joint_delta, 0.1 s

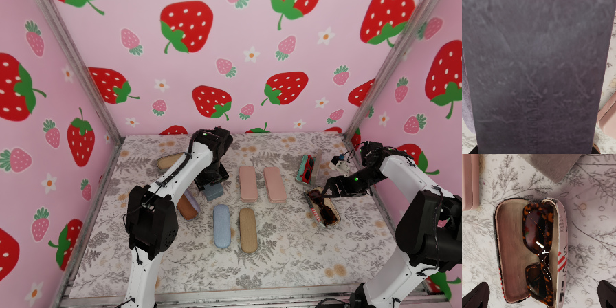R joints -14 107 84 -65 -20 -25, 357 -336 99, 13 34 -93, 19 -93 -32, 93. L joints -28 126 120 -79 -7 -54, 398 120 123, 12 8 -99, 45 -89 -2, 66. Camera -43 74 805, 65 -4 -76, -4 -100 2

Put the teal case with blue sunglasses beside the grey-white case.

R500500500500500500501 L498550555517515634477
